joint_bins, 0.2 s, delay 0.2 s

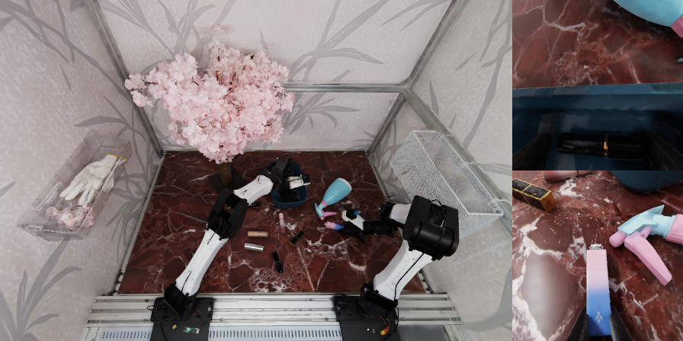R joints -26 112 51 -41 -51 -103, 288 -304 13, 24 75 -62, 95 -32 -2, 19. L joints -36 150 125 -26 19 44, 479 -123 28, 28 -61 -74, -96 -13 -25, 88. Camera -107 69 889, 63 -1 -78, -1 -100 1

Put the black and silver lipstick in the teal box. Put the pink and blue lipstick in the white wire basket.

129 114 128 128 126 129 0 128 126 128 128 128 128 239
